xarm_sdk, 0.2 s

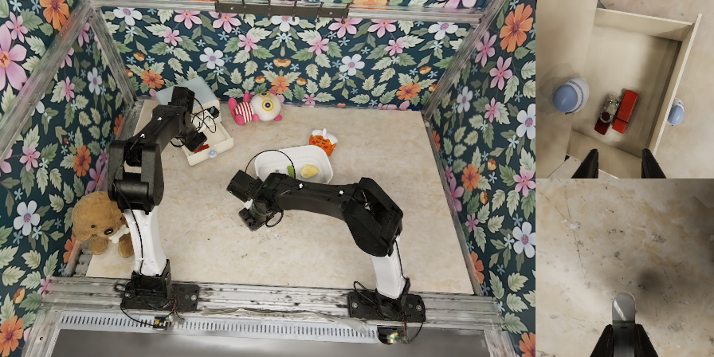R 228 63 48, 19 16 -97, 67 -74 1, 14. L 483 275 89, 41 -6 -91, -66 -71 -25, 34. Camera -197 30 944, 54 0 -84, 4 -100 2
right.set_servo_cartesian([228.0, 63.1, 48.4, 179.6, -14.3, 42.1])
right.set_gripper_position(134)
left.set_servo_cartesian([483.5, 274.5, 89.3, -164.8, -19.4, -47.7])
left.set_gripper_position(315)

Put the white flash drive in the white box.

right.set_servo_cartesian([260.1, 49.5, 92.1, 180.3, -16.4, 40.9])
right.set_gripper_position(0)
left.set_servo_cartesian([470.8, 255.8, 108.0, -167.6, -27.9, -33.1])
left.set_gripper_position(322)
